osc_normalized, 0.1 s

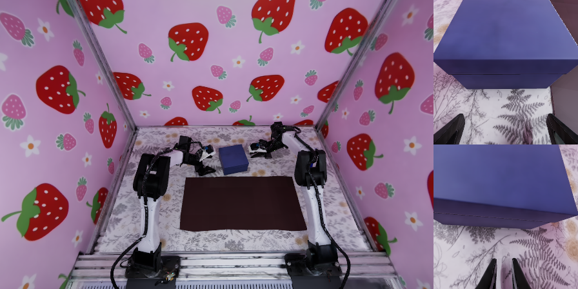R 510 -138 32, 5 72 -69, 94 20 27, 17. L 457 84 32, 15 -82 -56, -98 -19 1, 89. Camera -117 60 882, 64 0 -77, -1 -100 0

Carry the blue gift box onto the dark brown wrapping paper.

[0.002, 0.002, -0.001, -0.001, 0.002, -0.005, 0.65, 0.000, 0.000, 0.000, 0.000, 0.000, 0.000, -0.89]
